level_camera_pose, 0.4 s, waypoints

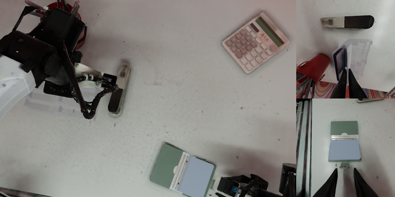R 175 775 -39, -63 73 27, 40 1 92, 37. L -191 692 219, 1 99 15, -18 15 -97, 4. Camera 817, -1 97 24, 100 1 0
R544694240437573527540501592037 L452673305501599515482515403004

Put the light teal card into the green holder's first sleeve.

R542696241437573527539501592038 L452670304501599515482515403000
